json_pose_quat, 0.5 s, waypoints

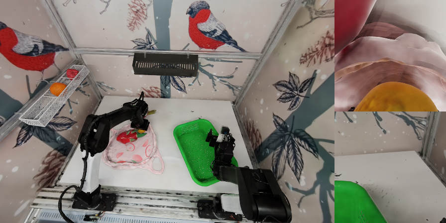R 359 -339 140, 96 -20 -17, -20 -98 3, 90. L 434 146 28, 17 -3 -99, -18 -98 0, 63. Camera -55 -59 814, 64 4 -77, 6 -100 0
{"right": {"position": [0.359, -0.339, 0.140], "rotation": [0.074, 0.763, -0.067, 0.639], "gripper": 0.090}, "left": {"position": [0.434, 0.146, 0.028], "rotation": [0.008, 0.992, -0.089, 0.086], "gripper": 0.063}}

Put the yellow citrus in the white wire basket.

{"left": {"position": [0.433, 0.181, 0.175], "rotation": [-0.041, 0.987, -0.026, 0.152], "gripper": 0.023}}
